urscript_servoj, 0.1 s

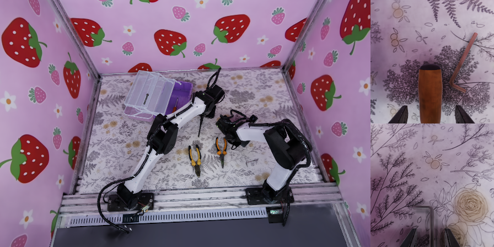R joints 33 100 46 -29 42 78, 299 -250 14, 43 -52 -74, -76 -65 2, 29. L joints -44 144 129 -56 -16 -27, 431 -50 33, 40 0 -92, -24 -97 -10, 49. Camera -166 48 971, 50 0 -87, -4 -100 -3
servoj([0.5723, 1.7424, 0.8060, -0.5127, 0.7272, 1.3606]) # right
rq_move(175) # right
servoj([-0.7746, 2.5173, 2.2431, -0.9853, -0.2810, -0.4672]) # left
rq_move(120) # left

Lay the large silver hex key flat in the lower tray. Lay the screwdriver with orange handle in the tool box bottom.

servoj([0.5589, 1.7482, 0.7938, -0.4930, 0.7151, 1.3528]) # right
rq_move(173) # right
servoj([-0.7710, 2.5308, 2.2431, -0.9842, -0.2852, -0.4667]) # left
rq_move(118) # left
